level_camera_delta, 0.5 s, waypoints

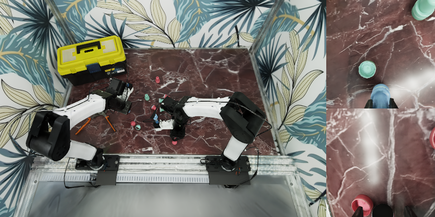R 41 857 291, -16 96 -22, 7 23 97, 44. L -209 823 435, 14 93 34, 91 1 -41, 16. Camera 879, -2 89 46, 100 2 0

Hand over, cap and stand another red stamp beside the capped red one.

R502502498499500499456 L534461487502513499484
